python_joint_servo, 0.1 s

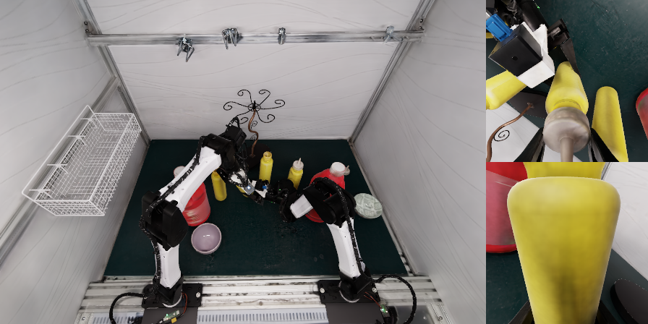R joints 31 129 53 72 -37 -23, 392 39 82, 39 92 -6, 87 -35 34, 49. L joints -31 110 111 -73 5 114, 360 72 206, 23 -24 -95, -52 79 -32, 43. Camera -134 61 880, 64 -1 -76, -2 -100 0
right.servo_j([0.536, 2.259, 0.924, 1.258, -0.642, -0.395])
right.gripper.move(0.049)
left.servo_j([-0.543, 1.915, 1.945, -1.281, 0.083, 1.998])
left.gripper.move(0.043)

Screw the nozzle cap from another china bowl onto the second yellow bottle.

right.servo_j([0.536, 2.259, 0.924, 1.258, -0.643, -0.395])
right.gripper.move(0.044)
left.servo_j([-0.543, 1.916, 1.946, -1.283, 0.084, 1.998])
left.gripper.move(0.041)
